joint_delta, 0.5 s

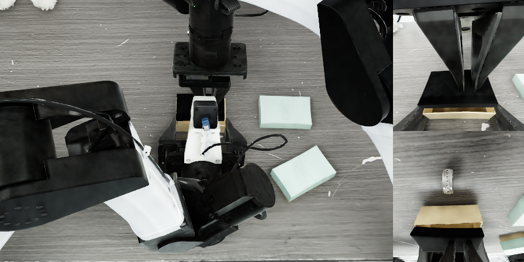R joints 42 134 111 -80 -10 42, 283 -17 48, -27 -1 -96, -3 -100 2, 11. L joints -73 123 45 32 -67 -42, 254 -5 22, 95 1 -30, 0 -100 -3, 75. Camera -122 14 733, 46 -2 -89, 0 -100 2

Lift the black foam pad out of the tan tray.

R420398434463516424496 L500500500500504500498
